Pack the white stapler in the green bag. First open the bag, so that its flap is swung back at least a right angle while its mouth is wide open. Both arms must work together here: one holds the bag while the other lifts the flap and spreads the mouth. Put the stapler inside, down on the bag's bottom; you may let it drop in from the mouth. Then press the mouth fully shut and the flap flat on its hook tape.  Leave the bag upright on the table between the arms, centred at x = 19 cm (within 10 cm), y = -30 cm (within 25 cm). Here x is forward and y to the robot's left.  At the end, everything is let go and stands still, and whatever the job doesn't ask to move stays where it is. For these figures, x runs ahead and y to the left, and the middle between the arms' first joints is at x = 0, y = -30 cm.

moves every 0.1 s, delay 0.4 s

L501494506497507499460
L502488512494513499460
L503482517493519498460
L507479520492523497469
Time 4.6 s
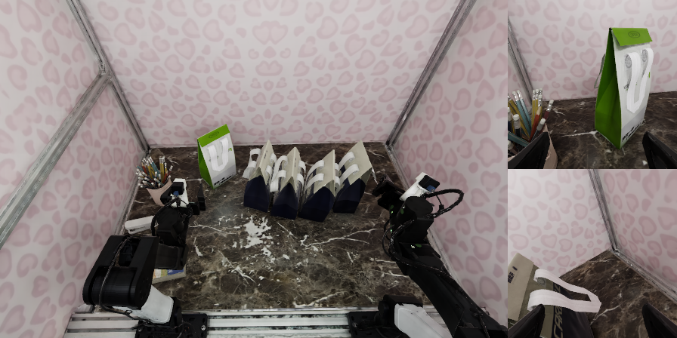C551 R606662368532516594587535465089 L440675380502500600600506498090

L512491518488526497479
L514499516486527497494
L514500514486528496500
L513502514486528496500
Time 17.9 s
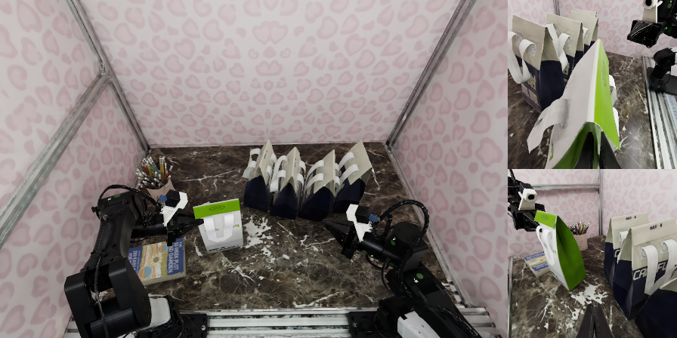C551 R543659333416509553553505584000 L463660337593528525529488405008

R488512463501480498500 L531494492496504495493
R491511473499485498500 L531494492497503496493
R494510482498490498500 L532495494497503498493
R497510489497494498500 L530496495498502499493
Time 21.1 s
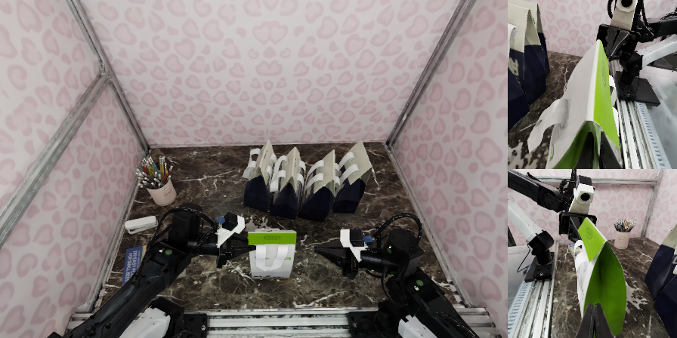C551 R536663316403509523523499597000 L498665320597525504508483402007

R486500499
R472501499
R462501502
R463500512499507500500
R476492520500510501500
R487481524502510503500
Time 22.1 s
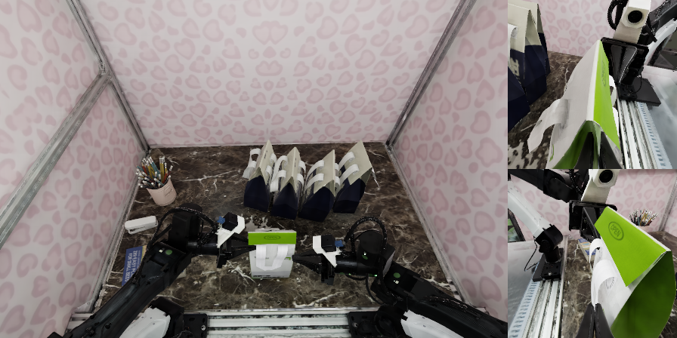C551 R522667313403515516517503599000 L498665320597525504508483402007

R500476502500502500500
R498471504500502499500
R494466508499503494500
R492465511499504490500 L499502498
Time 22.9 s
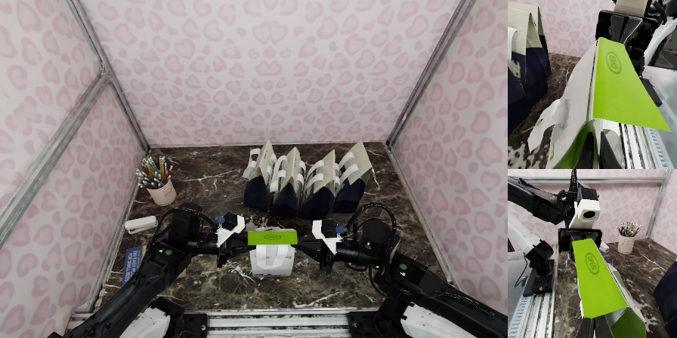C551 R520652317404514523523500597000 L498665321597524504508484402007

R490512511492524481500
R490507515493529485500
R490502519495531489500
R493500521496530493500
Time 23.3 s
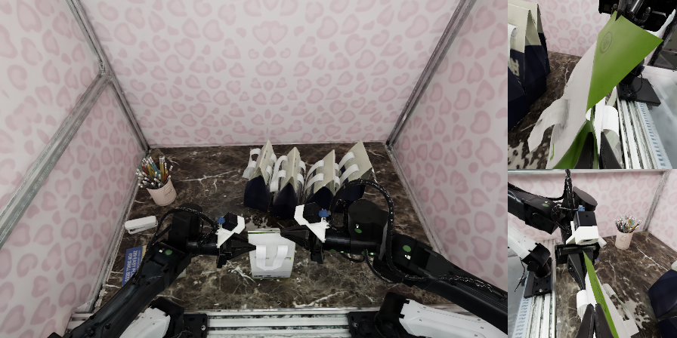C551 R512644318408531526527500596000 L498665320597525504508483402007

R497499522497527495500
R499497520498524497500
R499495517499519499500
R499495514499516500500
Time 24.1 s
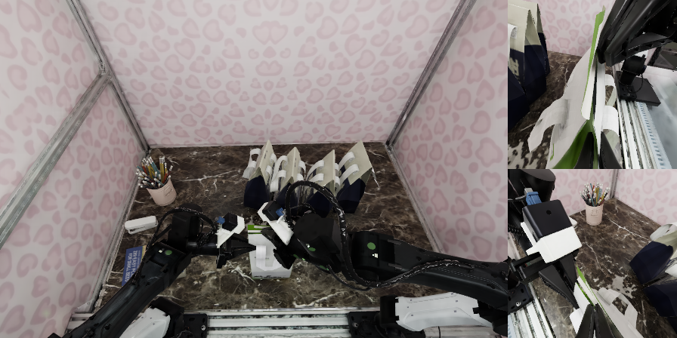C551 R502648322432551553561499580000 L498665320597525504508483402007

R502496507500508501500
R504496506500506501500
R503496505500504501500
R503496505500504500500
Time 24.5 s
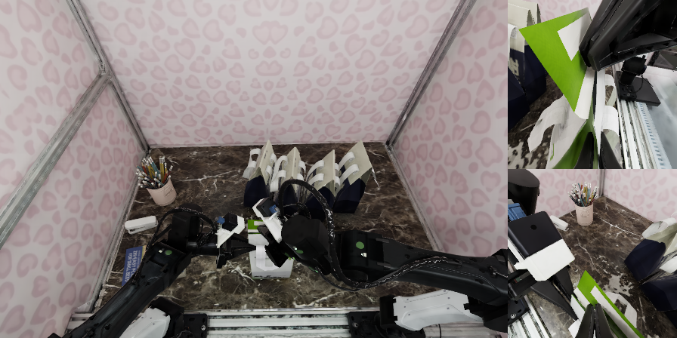C551 R500647323438552559568499573000 L498665320597525504508483402007

R503496505500503500500
R502497504500503500500
R501499503
hold
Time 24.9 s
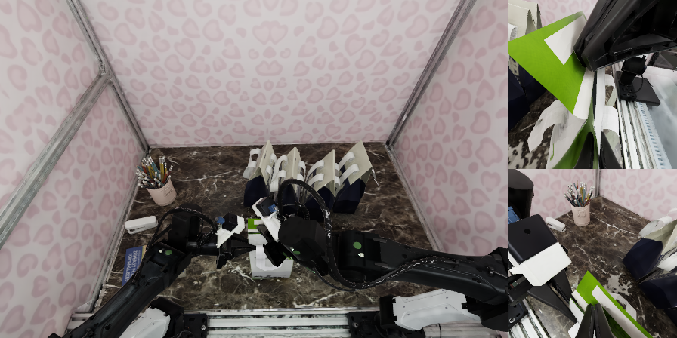C551 R500647324440552560570499571000 L498665320597525504508483402007

hold
hold
hold
R500500504501500500506 L501500499501500500514
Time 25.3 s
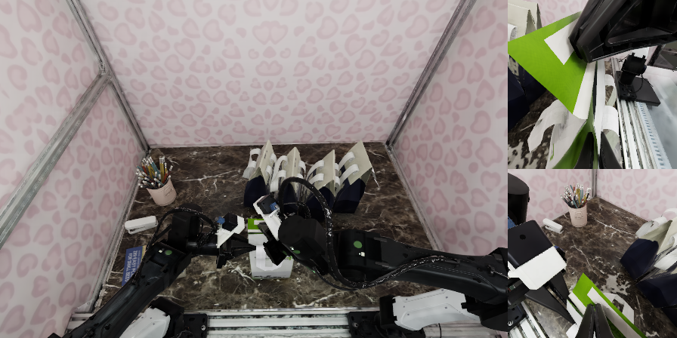C551 R501647325441552562572499570000 L498665320597525504508483402007

R499501507 L501500497502500500509
R499501511 L501500496502500500507
R498501512 L501502496503500500500
R496501512 L501505496
R494500510500497501500 L501507496502500502500
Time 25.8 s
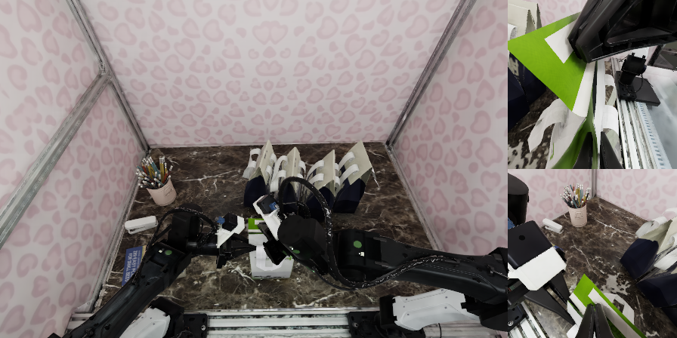C551 R501647325441552562572499569000 L498665320597525504508483402009

R493501509500496501500 L501508496502499502500
R493500509500496501500 L501509496503499502500
R494500505501496501500 L501509497502499502500
R495500503501496500500 L501510498
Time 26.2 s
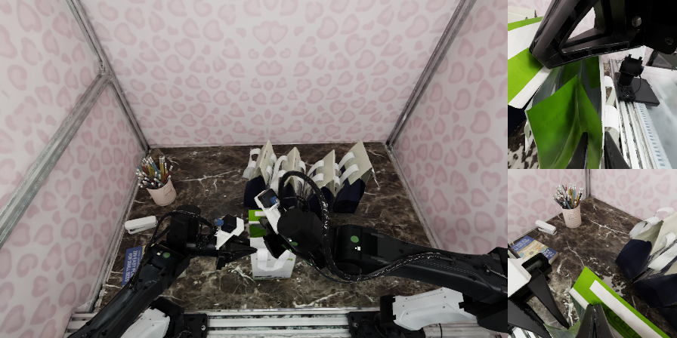C551 R501647329444552564574499567000 L498663319597523503507486401017

R497495499501497499500 L502510498
R498489497501497499500 L501510498
R500487493499492497500 L501510499
R504489489497486494500 L500508501
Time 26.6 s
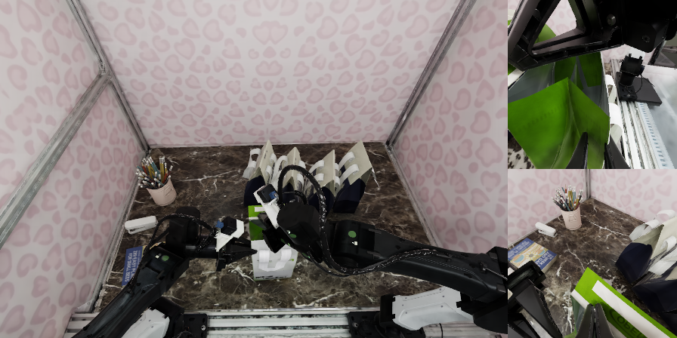C551 R501647332442552563574500567000 L498663318597524505508488401017

R506497485494480490500 L500503503
R509502482493475488500 L500501503
R509505478492472487500 L500500503
R508507474491470486500 L500500503
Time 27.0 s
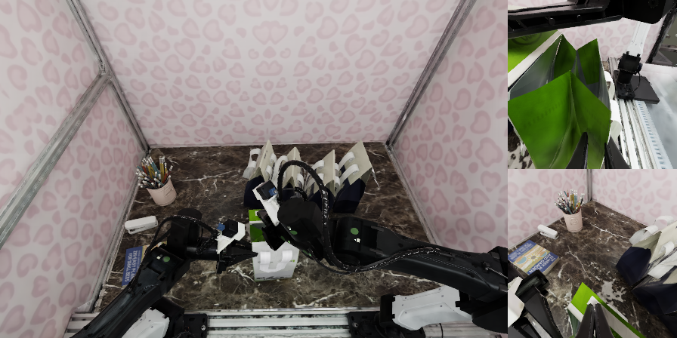C551 R500643332441552562572500569000 L499665317597524503506487401017

R508507474492470487500
R507510476492471488500
R507513478493475489500
R506512480494477490500
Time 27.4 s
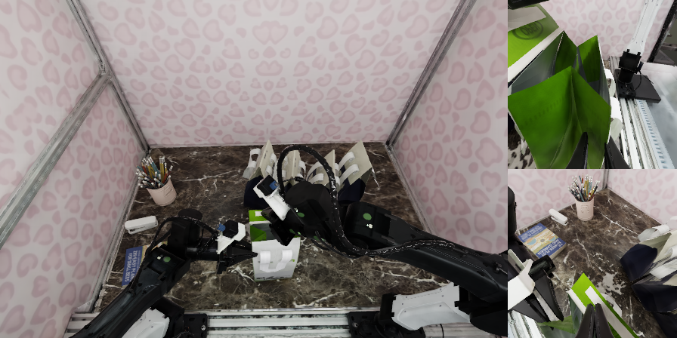C551 R503642330437561548560498580000 L499666317597525504507488401017

R506510481495479491500
R507509483496479492500
R507508485496481493500
R505506487496485495500
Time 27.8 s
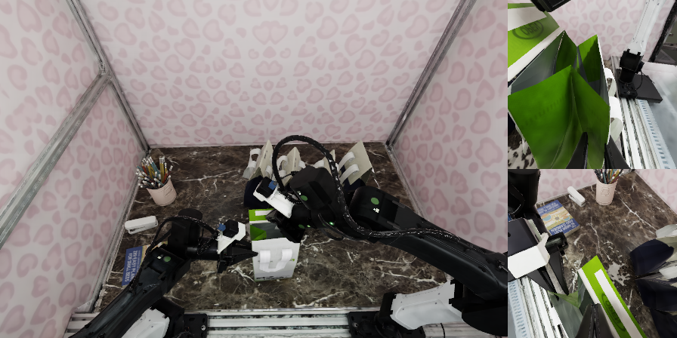C551 R506642327437571531542498591000 L499666317597525504507488401017

R502504488497489498500
R501503489498492499500
R500502491498494500500
R499501492498495501500
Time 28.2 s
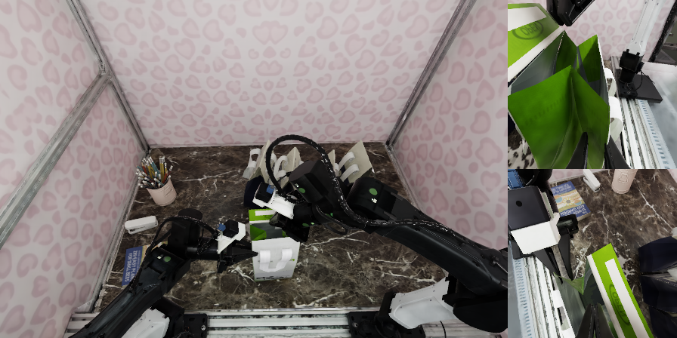C551 R508644325439577520529498596000 L499666317597525504507488401017

R499501493498496501500
R500500495499497501500
R500501497
hold
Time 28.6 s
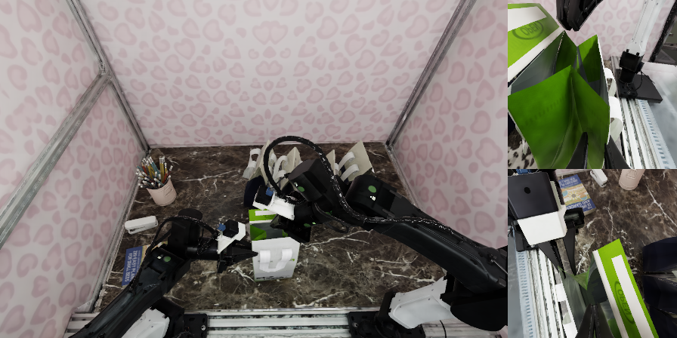C551 R509645324440578516524498597000 L499666317597525504507488401017

hold
R502501500
hold
hold
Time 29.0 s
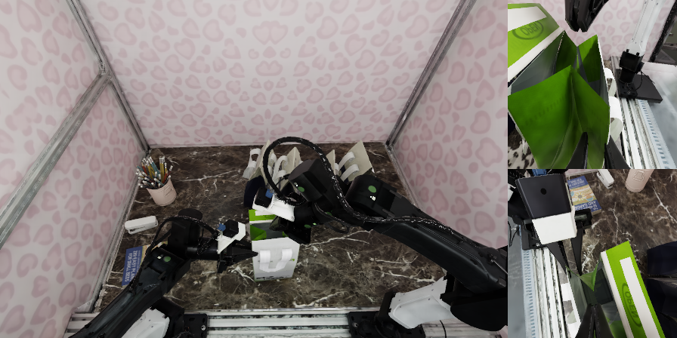C551 R508645323438578513521500598000 L499666317597525504507488401017

hold
hold
hold
hold
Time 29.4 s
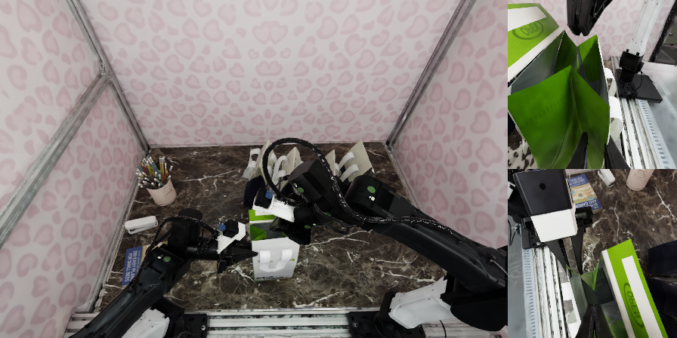C551 R508646322439578513521500598000 L499666317597525504507488401017

hold
R501504504500495499509 L500502502505500501505
R502508507500489499500 L500504505509499502505
R501513506500489499500 L500504505508499501500
R498518502499490499500 L500504504505499501500
R495522497499492499500 L500505503503499501500
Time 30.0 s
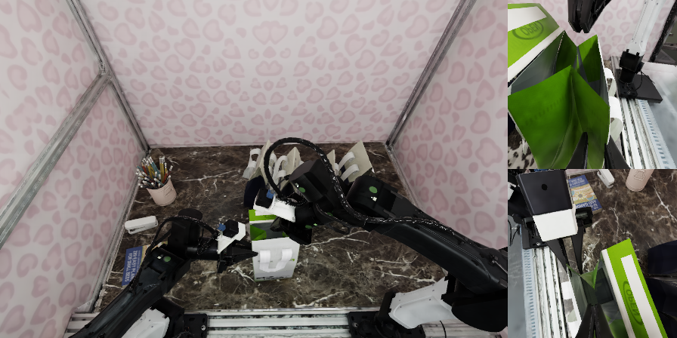C551 R509645323438578513520500598000 L499666317597525504507489401017

R494520497499495500500 L500505502
R494512499500497501500 L500505502
R494507500501498502500 L499506501
R497509499 L500505500
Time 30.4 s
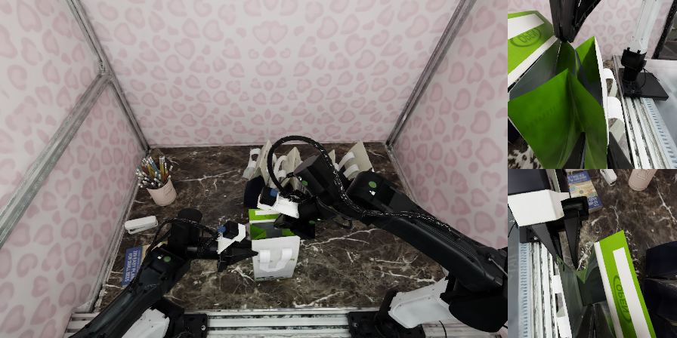C551 R511648325438578510514499599000 L499665318597525506507495400021

R498511499 L500503500
R499511499
R500511499
R501511499499499497500
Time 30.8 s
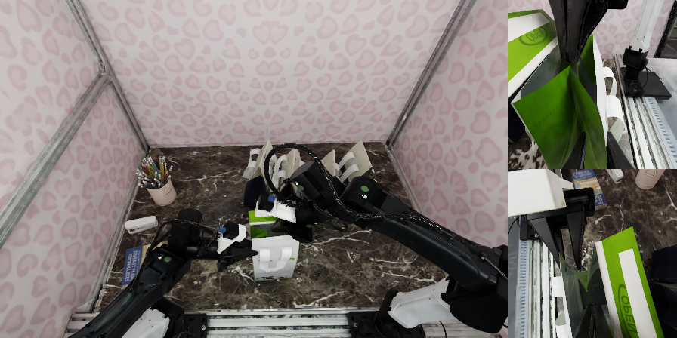C551 R510652325437577508511499599000 L499666319597525507508497400021

R501511499498499496526 L500500497500500500495
R501511498498499496526 L500499495499500500495
R501510498498499496540 L500500493499500500495
R501510499498500496526 L500500492499500500495
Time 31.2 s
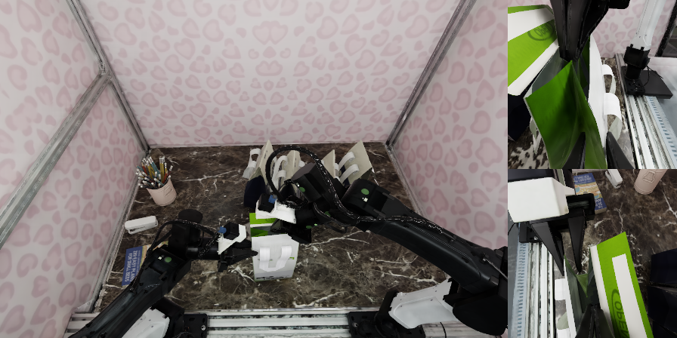C551 R509652325435576508511498599000 L499667319596526507508497400021

R500510500498500497515 L501500493499501500495
R498511499498499497500 L502501492497503500495
R498511500498499497500 L502500492497504499495
R498511500498499497500 L502500492497504499495
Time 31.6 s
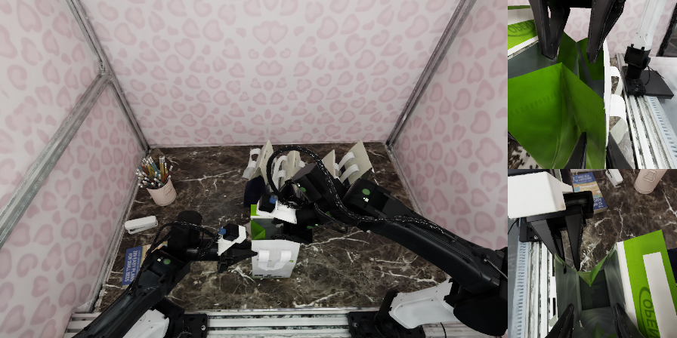C551 R510652325435576509511498599041 L498666318596526509510498401020

R498511500498499497500 L502500492497504499509
R498511500498499497500 L502500492497504499500
R498511500498499497500 L503500492497504499500
R498510500498499497500 L503500492497504499500
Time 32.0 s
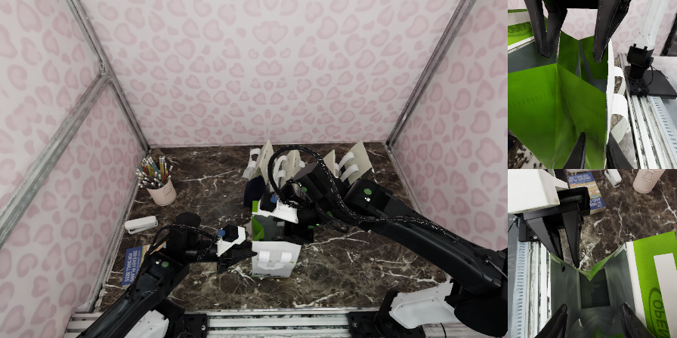C551 R510652325436576509512498599047 L498666318596526511512499401020

R498510500498499497500 L503500492497504499500
R498511500498499497500 L503500492497504499500
R498510500498499497500 L502500492497504499500
R498510500498499497500 L503500492498504499500
R498510500498499497500 L503500492497504499500
R498511500498499497500 L502500492497504499500
R498510500498499497500 L502500492497504499500
R498510500498499497500 L503500492497504499514
R498510500498499497500 L503500492497504499511
R498509499498500497500 L502500494497503499505
R501509499498500497500 L501500495498502499500
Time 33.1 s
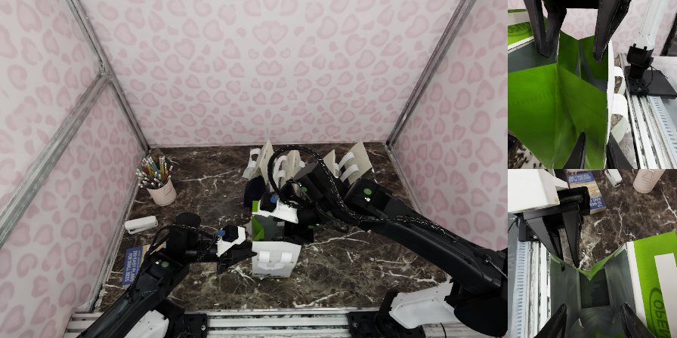C551 R510652325436576509511498599048 L498666318596526511512499401021

R501508499498501497500 L501500496
R502508499498501497500 L501499497
R503508499498501496500 L490497498
R503508499498501497500 L480495498
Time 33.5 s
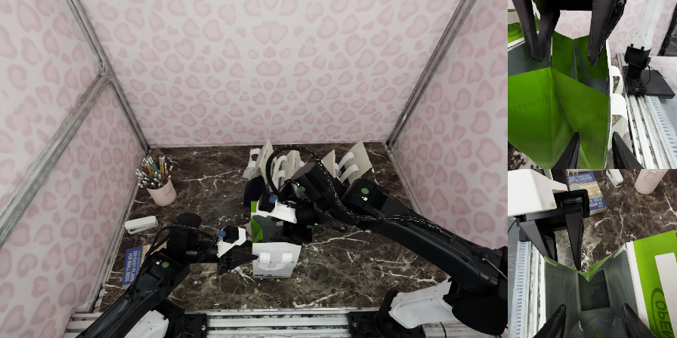C551 R509653325435576508510498599049 L498666317596526509510499400032

R504507499498501497500 L471493498500499501526
R504507500499502497500 L467490497502498501526
R504507499499501497494 L463486497503496501514
R504507500499501497494 L459486496503493501500
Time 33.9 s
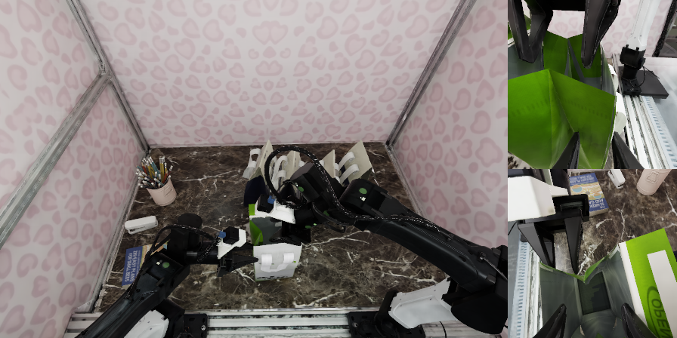C551 R508653325435576507509499600049 L499667316597525506507496400032

R504506500499501497488 L463488494503493501500
R511493500500502498488 L478492489501497500500
R516482499500501499488 L492498486
R522471498500501501492 L499499487
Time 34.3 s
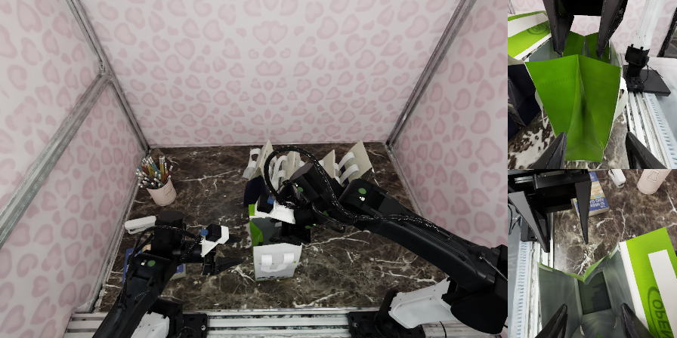C551 R508654325436576506509499600045 L487664318596525514515497401057

R524463498 L499497493
R522454499504500506500 L499496496
R521448497505498509500 L498496497
R526450498506499516523 L499496499
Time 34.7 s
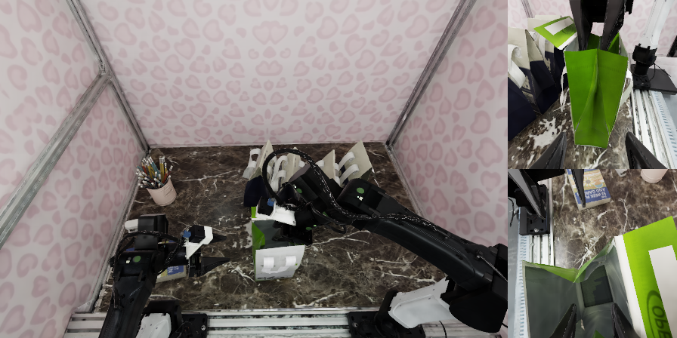C551 R511656324441580505510501599029 L480662317595525519520499402057

R531454501507500521523 L499496500
R522463499507499520513 L499498501
R517468498507497521500 L499498501
R511472499507496522500
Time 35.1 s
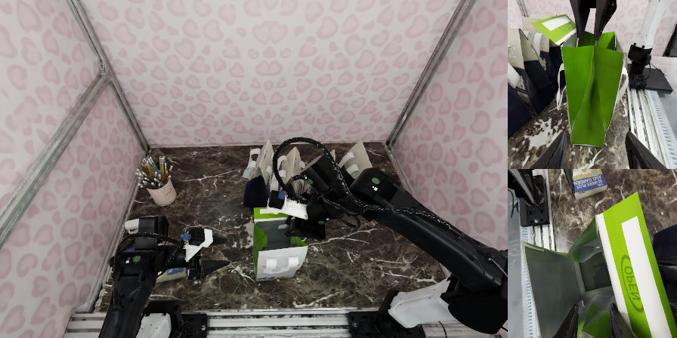C551 R519651325444583505514503599032 L480662316595525518519499402057

R513473503508497523500
R505469502510497520500
R500466499511495520500
R499467500511495519500
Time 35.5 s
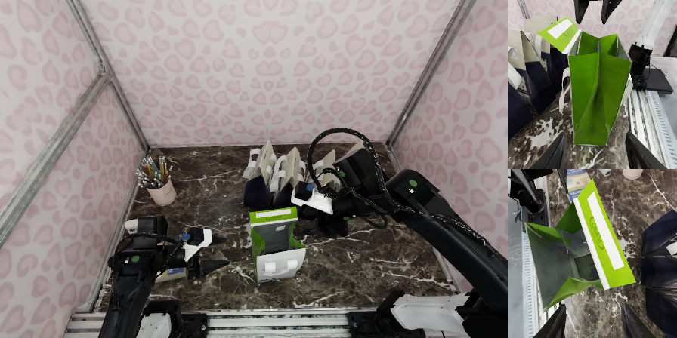C551 R530647327436576509519504598049 L479661316595525518519499402057

R502470501510496518500
R503470501511497516500
R501469499511496515500
R501470499512496515500
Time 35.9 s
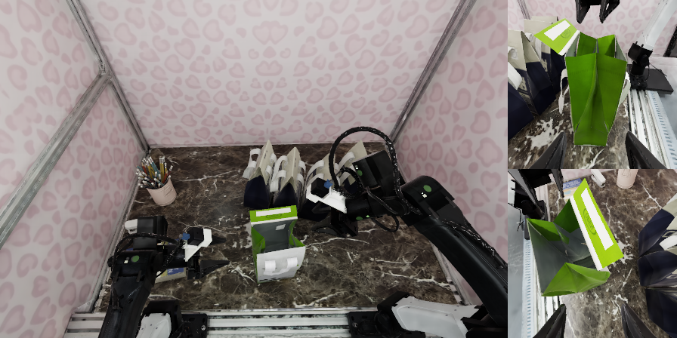C551 R535647328428569511521506598049 L479661316595525518519499402057

R502471499511496515500
R501472498511496514500
R498472498511496512500
R495472496511495510500
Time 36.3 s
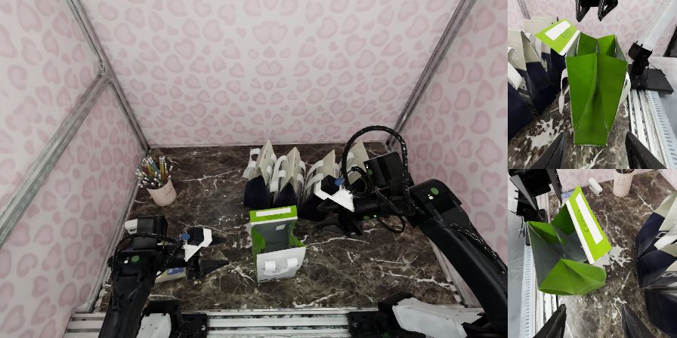C551 R538646330424563513523507597049 L479661316595525518519499402057

R495473496511496509500
R496473497511496508500
R496474497511496508500
R497477498509497507500
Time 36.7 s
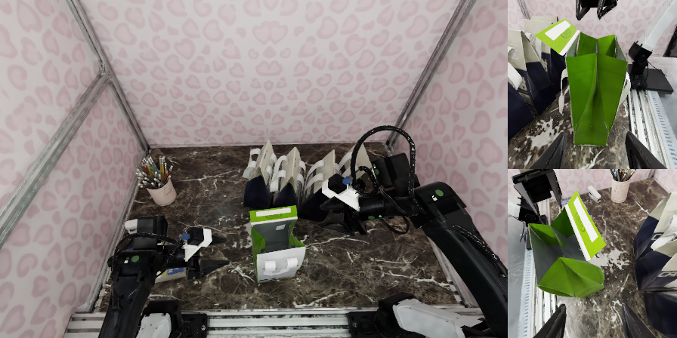C551 R540645330421559514523508597049 L479661316595525518519499402057

R497482500507498505500
R498488501504499503500
R499494501
R500498501
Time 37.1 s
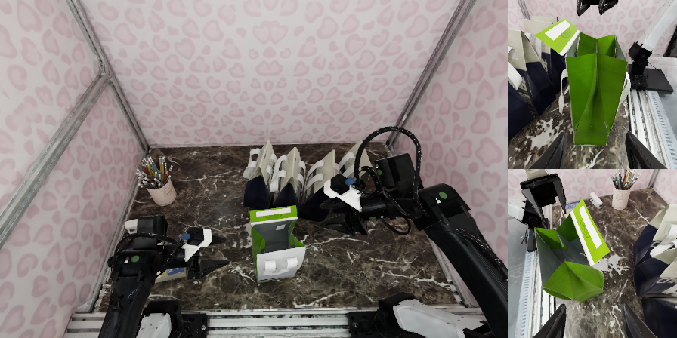C551 R539643330419556515521505598049 L479661316595525518519499402057

hold
hold
hold
R501502500
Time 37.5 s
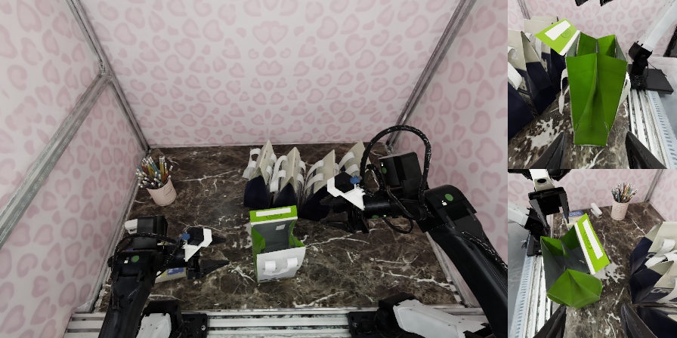C551 R538639329416551516519500598049 L479661316595525518519499402057

R501502500
R501502500 L493505513501496507500
R500502500 L487509527502492513500
L487510526501492513500
L483516528501492516500
L478519530502491519500
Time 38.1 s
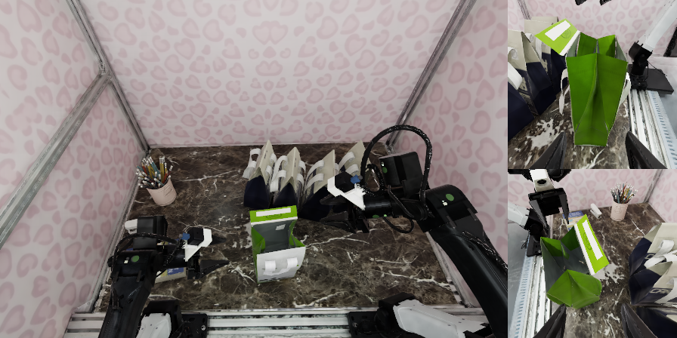C551 R538638330416551516519500598049 L479661316595525519519500402057

L480517526502492518500
L477520525501492519500
L474522526500492521500
L475518523500493519500
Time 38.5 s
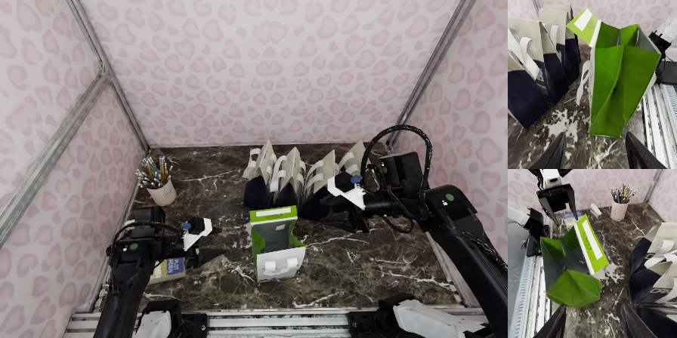C551 R538638330416551516519500598049 L476662323591533525525502403057

L472519523499494520500
L469523523498494522500
L471520519498494520500
L468521519498495521500
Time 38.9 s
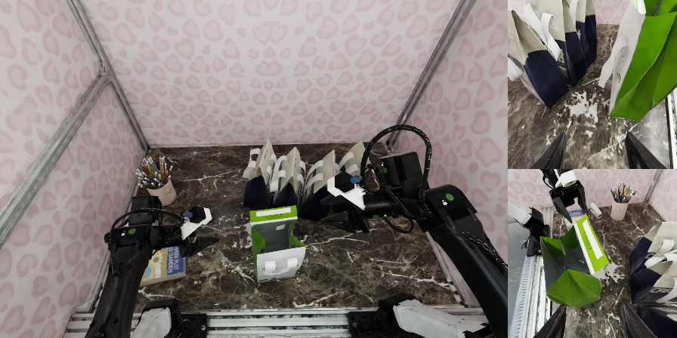C551 R538639330416551516519500598049 L469666334581547534534509406057

L464522519497495521500
L466521517496495520500
L464522515495496521500
L462522513495497522500
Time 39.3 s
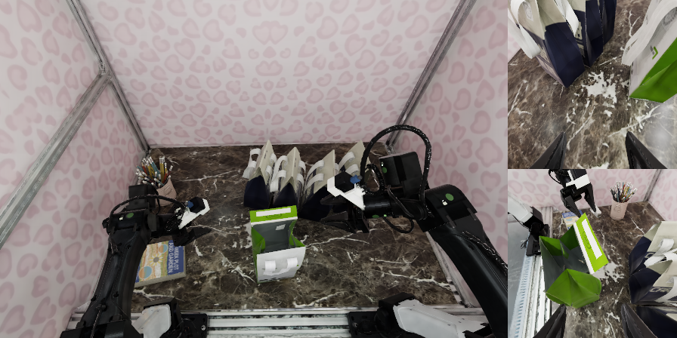C551 R538639330416552516519500598049 L461670342570560538538514408057

L464520512495497520500
L461521511494497520500
L459522510493498521500
L461520509493498520500
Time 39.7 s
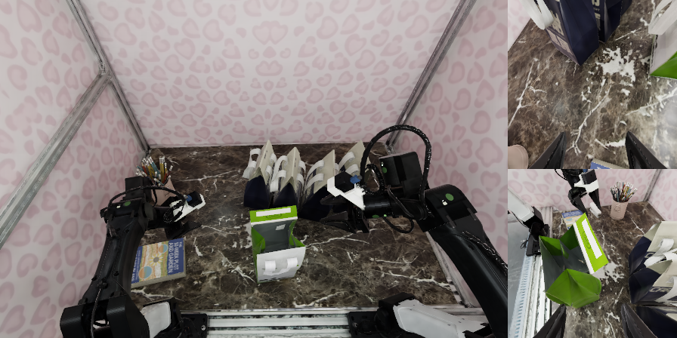C551 R538639330416552517519500598049 L452675349557572540540518410057

L459521507491499521500
L456521505490499521500
L458519504491499520500
L456520501489500520500
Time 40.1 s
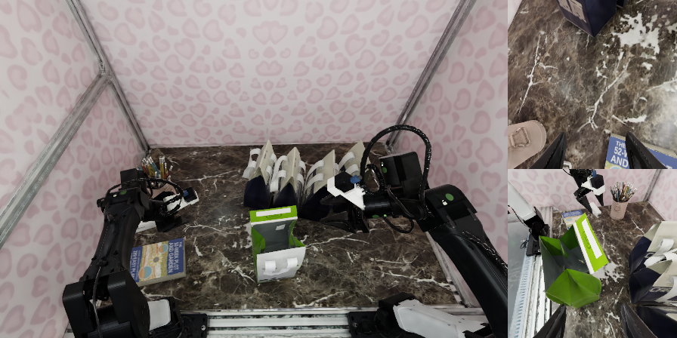C551 R538639330416552517519500598049 L442679354544580539540522411057

L456520499488500520500
L458518499489500519500
L456519496487501519500
L457518494487501518500
